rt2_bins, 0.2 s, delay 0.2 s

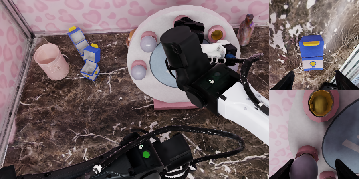R 472 -13 277, 92 5 -39, -39 12 -91, 75. L 130 70 89, -3 0 -100, -94 -35 3, 71. Camera 4 1 856, 47 15 -87, 7 -99 -13

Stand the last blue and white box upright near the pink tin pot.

0 123 127 130 129 127 129 46 128 128 128 128 128 128 56
